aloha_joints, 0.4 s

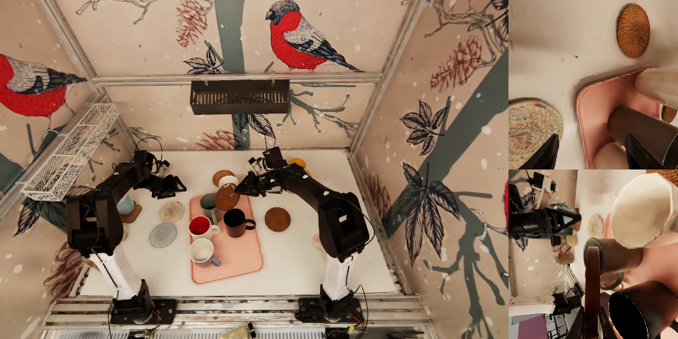R joints 24 107 82 -29 -51 34, 357 0 182, 1 87 -50, 14 -49 -86, 12. L joints 6 108 82 -49 32 -4, 409 254 104, 24 -49 -84, 3 -86 51, 60. Camera -127 -65 877, 65 1 -76, -1 -100 -1
[0.101, 1.888, 1.425, -0.854, 0.556, -0.077, 0.65, 0.424, 1.860, 1.432, -0.507, -0.898, 0.589, 0.13]

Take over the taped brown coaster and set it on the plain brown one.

[0.037, 2.009, 1.560, -0.760, 0.553, 0.070, 0.64, 0.265, 1.823, 1.466, -0.745, -0.992, 0.418, 0.10]
